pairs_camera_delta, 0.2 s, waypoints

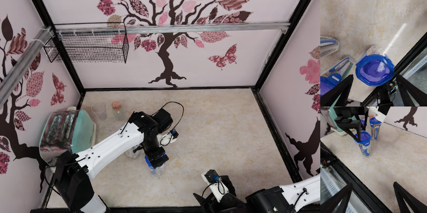R 160 289 659, -50 -10 86, 77 -51 39, 87. L -24 201 765, 11 60 79, 51 65 -56, 92. Camera 882, -2 -64 -77

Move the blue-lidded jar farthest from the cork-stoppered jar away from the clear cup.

R: rotation rx=+0.0 ry=+0.0 rz=+0.0 grip=-1 | L: position x=+3 y=+3 z=+7 rotation rx=+0.5 ry=+1.3 rz=+0.8
